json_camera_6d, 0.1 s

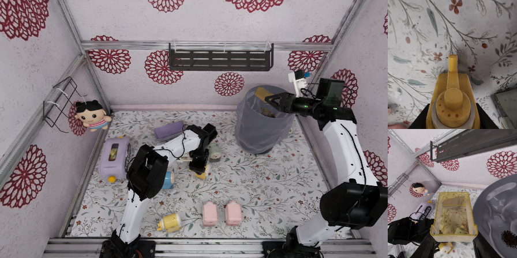R 289 -109 748, -73 -28 62, 66 -5 75, 47. L 30 179 922, 9 65 75, 26 -74 62, 47. Camera 879, 0 -65 -76
{"right": {"position": [0.289, -0.109, 0.748], "rotation": [0.177, -0.958, -0.224, 0.659, -0.054, 0.750], "gripper": 0.047}, "left": {"position": [0.030, 0.179, 0.922], "rotation": [-0.961, -0.143, 0.239, 0.263, -0.743, 0.616], "gripper": 0.047}}

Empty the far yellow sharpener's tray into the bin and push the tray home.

{"right": {"position": [0.262, -0.077, 0.741], "rotation": [0.102, -0.950, -0.295, 0.661, -0.158, 0.734], "gripper": 0.043}, "left": {"position": [0.030, 0.185, 0.929], "rotation": [-0.962, -0.141, 0.233, 0.258, -0.742, 0.619], "gripper": 0.036}}
